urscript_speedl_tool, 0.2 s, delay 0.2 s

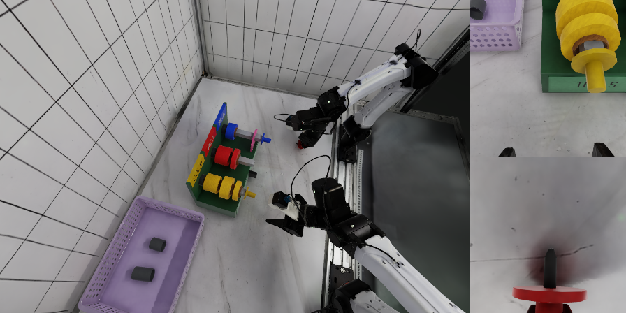R 293 766 506, -5 100 4, 65 0 76, 15. L 110 648 183, -77 59 25, 31 0 95, 49. Camera 798, 0 86 50, 100 1 0

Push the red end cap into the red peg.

speedl(in_tool([0.040, -0.082, -0.103, 0.08, 0.42, -0.14]), a=5) # right
rq_move(255) # right
speedl(in_tool([0.039, -0.081, -0.115, -0.02, 0.03, -0.03]), a=5) # left
rq_move(118) # left
